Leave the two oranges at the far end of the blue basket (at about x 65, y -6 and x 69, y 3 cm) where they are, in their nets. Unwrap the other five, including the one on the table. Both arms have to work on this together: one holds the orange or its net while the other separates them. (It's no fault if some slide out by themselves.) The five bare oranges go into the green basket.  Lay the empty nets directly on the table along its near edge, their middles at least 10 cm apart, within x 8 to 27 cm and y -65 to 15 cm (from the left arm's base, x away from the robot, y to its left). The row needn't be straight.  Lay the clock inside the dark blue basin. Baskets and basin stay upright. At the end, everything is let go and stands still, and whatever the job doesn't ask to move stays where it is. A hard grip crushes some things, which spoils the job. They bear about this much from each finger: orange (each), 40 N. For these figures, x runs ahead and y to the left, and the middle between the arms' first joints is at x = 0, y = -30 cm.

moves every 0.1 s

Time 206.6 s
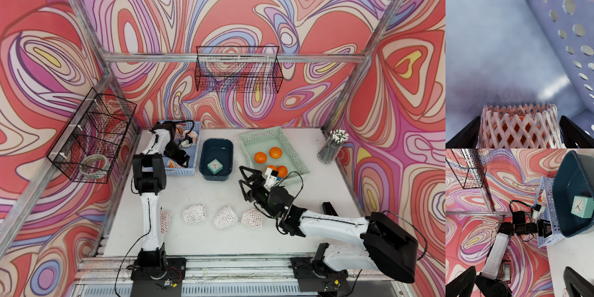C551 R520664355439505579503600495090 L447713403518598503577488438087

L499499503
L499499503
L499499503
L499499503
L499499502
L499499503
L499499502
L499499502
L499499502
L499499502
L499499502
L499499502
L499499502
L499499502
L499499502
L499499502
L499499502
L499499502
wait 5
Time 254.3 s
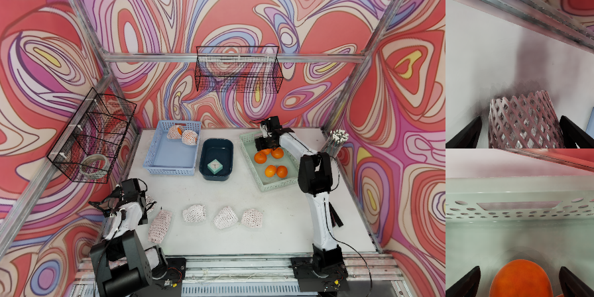C551 R558709430489586549597499523081 L408711338465589530480462590086

R501492495 L504491497
R502476492 L509478493
R503461489 L513466490
R504443486 L517455487
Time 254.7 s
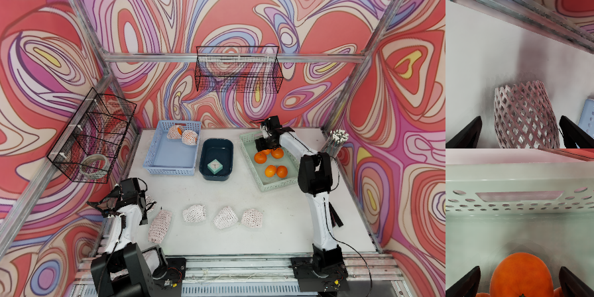C551 R559709428489588546597500523081 L411703336465588532481460590086

R504427484503500501500 L520451482
R504423485504500501500 L519459479496498499500
R504428485504500501500 L517467477495498499500
R504447486 L512480480494497499500
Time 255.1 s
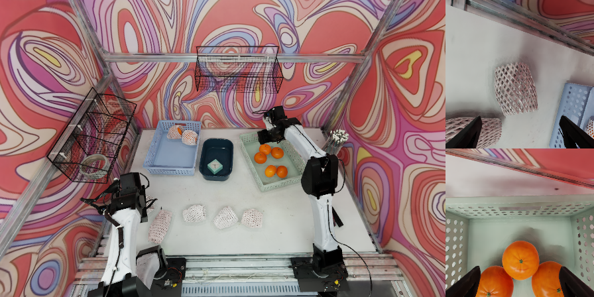C551 R559691426488587549597500523081 L416689333465587534482458589086

R504465485 L509487483494497499500
R504478488 L504493489496497500500
R503481491 L501496494497498500500
R502479494 L500497497
